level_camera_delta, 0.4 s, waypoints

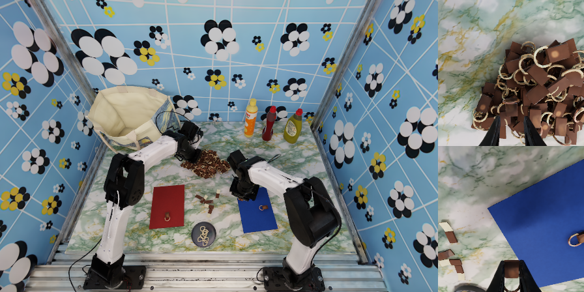R 86 821 403, -5 100 8, 93 8 -36, 15. L -124 824 602, 17 93 33, 90 -1 -44, 26. Camera 886, -1 77 63, 100 1 0

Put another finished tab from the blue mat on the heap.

R449498622524431498495 L465464417484474499499
